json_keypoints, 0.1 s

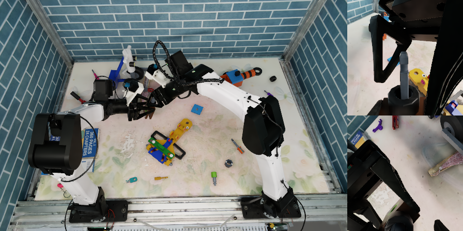R 376 106 156, 6 72 -69, 76 -48 -43, 65. L 364 122 134, 18 -94 -28, -95 -23 19, 48. Camera -100 31 833, 51 0 -86, -2 -100 -1
{"right": {"points": [368.1, 19.3, 238.8, 342.8, 126.1, 174.3, 408.2, 85.1, 137.4]}, "left": {"points": [343.0, 235.1, 167.2, 331.8, 113.8, 140.4, 396.5, 129.6, 127.7]}}

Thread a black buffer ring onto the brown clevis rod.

{"right": {"points": [367.8, 18.2, 240.5, 339.9, 125.1, 176.8, 405.7, 84.9, 138.7]}, "left": {"points": [343.0, 235.1, 167.3, 338.3, 115.4, 139.3, 389.8, 127.9, 129.1]}}
